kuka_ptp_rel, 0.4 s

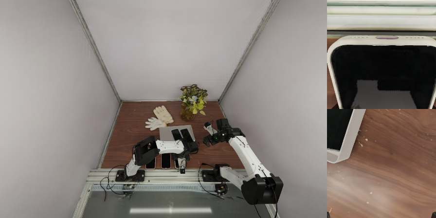R joints 1 60 52 -64 -7 -22, 214 -274 140, 29 14 -95, 43 -91 0, 94. L joints -73 117 83 -55 -1 107, 115 -53 23, 1 1 -100, 0 100 1, 76. Camera -132 59 893, 65 1 -76, 0 -100 -1

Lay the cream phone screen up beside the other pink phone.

L: PTP_REL {A1 -0.10, A2 -0.05, A3 0.10, A4 -0.08, A5 0.00, A6 -0.10}
L: GRIP(56.1)
